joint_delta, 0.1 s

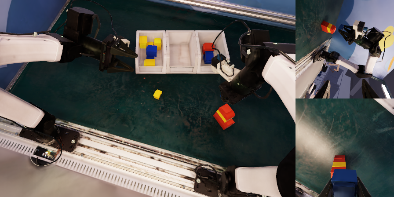R joints 12 84 63 -61 -1 -34, 264 -245 121, 10 4 -99, 72 -69 4, 31. L joints -12 84 39 11 77 -80, 253 78 196, -4 -99 -15, 41 -15 90, 49. Camera -87 -78 699, 42 13 -90, 28 -96 -1

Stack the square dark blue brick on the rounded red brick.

R493508485464492494469 L508494499479511517501
